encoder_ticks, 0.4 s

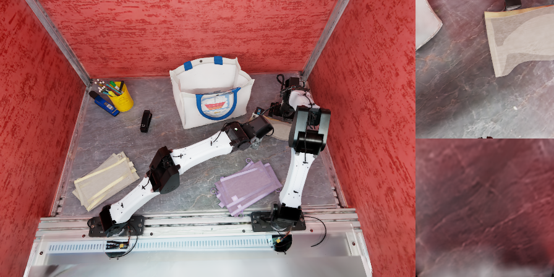R joints -12 130 97 -45 0 8, 470 -405 14, 20 -7 -98, -33 -95 0, 91. L joints -64 147 140 -49 -21 -27, 329 -224 119, 55 -30 -78, -49 -87 -1, 3. Camera -115 -40 934, 47 -1 -88, -3 -100 -1
1917,3527,3154,1536,2049,2138,91,1321,3717,3645,1487,1809,1739,3

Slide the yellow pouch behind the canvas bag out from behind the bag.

1939,3460,3027,1498,2037,2134,92,1321,3717,3645,1487,1809,1739,3
